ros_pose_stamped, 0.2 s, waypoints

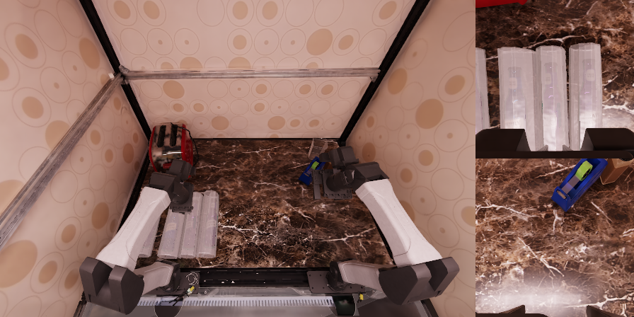R 238 -268 204, 41 -1 -91, -1 -100 0, 74. L 207 252 160, 30 -3 -95, -3 -100 2, 18. Camera -125 62 876, 64 -1 -77, -1 -100 0
right_pose: {position: {x: 0.2379, y: -0.2684, z: 0.2043}, orientation: {x: 0.978, y: -0.006, z: 0.208, w: 0.002}}
right_gripper: {position: 0.0740}
left_pose: {position: {x: 0.2073, y: 0.2520, z: 0.1605}, orientation: {x: 0.988, y: -0.011, z: 0.152, w: 0.011}}
left_gripper: {position: 0.0176}

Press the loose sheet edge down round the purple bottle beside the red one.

right_pose: {position: {x: 0.2372, y: -0.2682, z: 0.2046}, orientation: {x: 0.978, y: -0.010, z: 0.210, w: 0.002}}
right_gripper: {position: 0.0739}
left_pose: {position: {x: 0.2061, y: 0.2320, z: 0.1113}, orientation: {x: 0.989, y: -0.001, z: 0.148, w: -0.004}}
left_gripper: {position: 0.0000}
